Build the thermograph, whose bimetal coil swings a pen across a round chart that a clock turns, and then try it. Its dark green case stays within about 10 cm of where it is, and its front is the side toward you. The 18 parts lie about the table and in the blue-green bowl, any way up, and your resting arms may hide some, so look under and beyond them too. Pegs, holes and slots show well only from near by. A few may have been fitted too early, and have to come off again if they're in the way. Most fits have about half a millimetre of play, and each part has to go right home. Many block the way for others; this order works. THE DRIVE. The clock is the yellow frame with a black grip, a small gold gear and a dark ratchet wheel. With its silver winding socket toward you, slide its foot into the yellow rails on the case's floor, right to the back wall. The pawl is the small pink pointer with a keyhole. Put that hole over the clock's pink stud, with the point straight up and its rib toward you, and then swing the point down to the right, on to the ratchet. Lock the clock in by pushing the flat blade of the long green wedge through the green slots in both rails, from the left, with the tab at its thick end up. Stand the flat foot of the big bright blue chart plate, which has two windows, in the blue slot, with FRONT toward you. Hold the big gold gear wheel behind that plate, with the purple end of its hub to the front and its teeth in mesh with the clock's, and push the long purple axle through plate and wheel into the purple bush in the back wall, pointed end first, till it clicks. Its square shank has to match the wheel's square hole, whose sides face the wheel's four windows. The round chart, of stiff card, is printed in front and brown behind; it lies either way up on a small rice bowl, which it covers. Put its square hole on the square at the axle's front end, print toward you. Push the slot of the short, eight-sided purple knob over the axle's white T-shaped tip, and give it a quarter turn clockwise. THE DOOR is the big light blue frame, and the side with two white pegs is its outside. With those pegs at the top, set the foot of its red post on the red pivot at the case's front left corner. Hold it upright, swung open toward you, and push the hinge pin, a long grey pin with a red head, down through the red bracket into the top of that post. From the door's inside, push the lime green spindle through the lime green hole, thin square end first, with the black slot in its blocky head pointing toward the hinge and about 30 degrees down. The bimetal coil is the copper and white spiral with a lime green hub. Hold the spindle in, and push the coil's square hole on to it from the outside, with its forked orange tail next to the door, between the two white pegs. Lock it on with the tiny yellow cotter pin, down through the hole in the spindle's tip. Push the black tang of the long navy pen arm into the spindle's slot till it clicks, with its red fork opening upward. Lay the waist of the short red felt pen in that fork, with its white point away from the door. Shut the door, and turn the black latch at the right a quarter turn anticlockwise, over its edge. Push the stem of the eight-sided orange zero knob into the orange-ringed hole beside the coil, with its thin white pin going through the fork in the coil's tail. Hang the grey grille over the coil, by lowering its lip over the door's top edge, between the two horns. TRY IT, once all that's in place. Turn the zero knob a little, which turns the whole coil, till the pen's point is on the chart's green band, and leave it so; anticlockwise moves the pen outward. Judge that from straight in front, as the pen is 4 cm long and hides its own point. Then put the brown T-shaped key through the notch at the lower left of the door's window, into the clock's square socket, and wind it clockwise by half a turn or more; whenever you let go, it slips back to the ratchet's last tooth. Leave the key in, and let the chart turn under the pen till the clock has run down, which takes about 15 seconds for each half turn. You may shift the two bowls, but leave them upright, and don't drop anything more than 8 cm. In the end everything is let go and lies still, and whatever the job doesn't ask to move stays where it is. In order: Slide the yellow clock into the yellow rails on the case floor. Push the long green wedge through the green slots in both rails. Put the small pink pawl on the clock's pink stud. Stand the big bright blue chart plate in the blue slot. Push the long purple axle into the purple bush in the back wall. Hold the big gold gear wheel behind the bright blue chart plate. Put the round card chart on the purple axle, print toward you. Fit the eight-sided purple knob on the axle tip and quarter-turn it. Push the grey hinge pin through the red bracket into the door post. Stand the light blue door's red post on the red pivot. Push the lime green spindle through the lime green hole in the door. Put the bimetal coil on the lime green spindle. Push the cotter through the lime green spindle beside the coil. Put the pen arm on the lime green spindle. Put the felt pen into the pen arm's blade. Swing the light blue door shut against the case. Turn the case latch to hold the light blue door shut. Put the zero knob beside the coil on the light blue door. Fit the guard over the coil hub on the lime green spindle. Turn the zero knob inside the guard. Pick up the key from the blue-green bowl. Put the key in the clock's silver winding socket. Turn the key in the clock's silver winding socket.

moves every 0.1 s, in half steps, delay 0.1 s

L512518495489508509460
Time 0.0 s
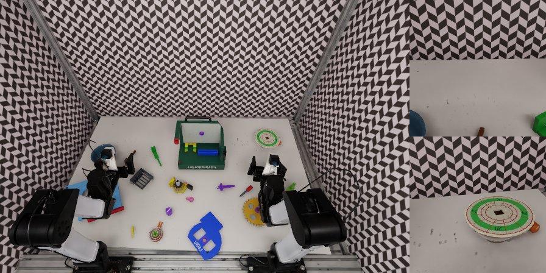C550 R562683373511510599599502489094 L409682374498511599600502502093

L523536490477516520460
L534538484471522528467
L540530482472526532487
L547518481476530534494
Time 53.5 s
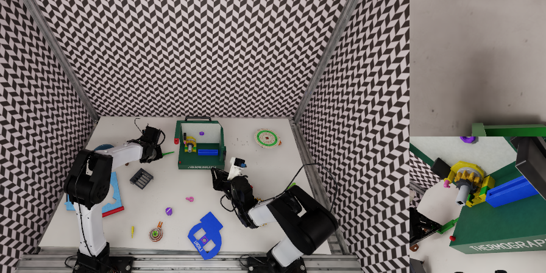C550 R508689362449523583569568523020 L434712393487587548596498529023

L502482509
L504482507
L504482507
L504484507
L504484507
L504484507
L504484507
L502484506
L504484507
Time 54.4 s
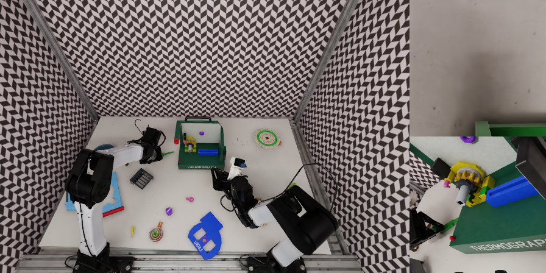C550 R508689362449523583569568523020 L434713393487587547596499529033

L504486507
L502486509506500498500
L502486509506500498500
L504488507506500498500
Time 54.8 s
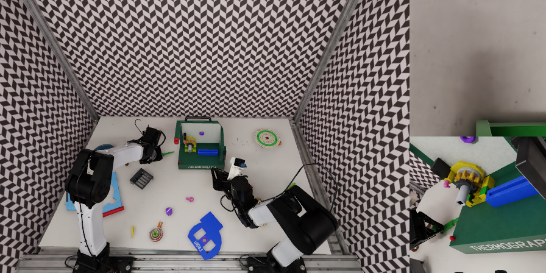C550 R508689362449523583569568523020 L434713392487587547596499529033

L504488507506500498500
L504488507
L502488506
L501492504
hold
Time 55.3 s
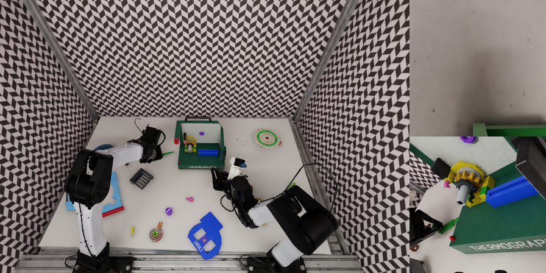C550 R508689362449523583569568523020 L434712393487586549596498529033

hold
L500504497
L500504497
L500504497
L500504497
L500504497
L500504497
L499504498
L500504497
L500504497
L499492480494500502500
L497482463490500504500
L517444464497510500500
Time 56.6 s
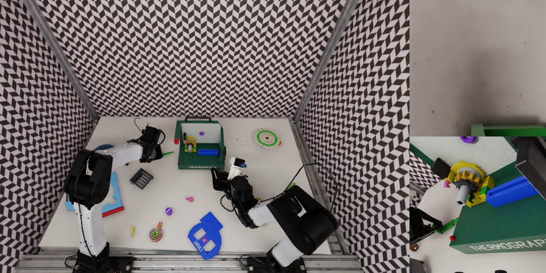C550 R508689362449523583569568523020 L434711393488586549596497529033

L535412473509522495500
L530422479516538494514
L516448481516548494514
L500488484513554497508
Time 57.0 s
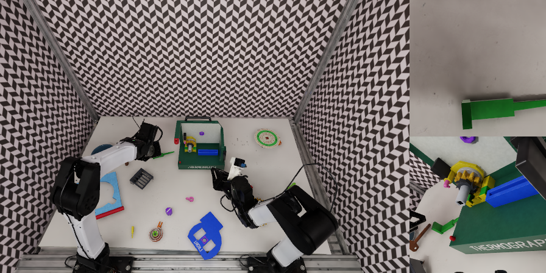C550 R508689362449523583569568523020 L437698390496583556598492520042

L489506494514558498500
L490506501516560497500
L495496504520562496500
L501486507524564495500
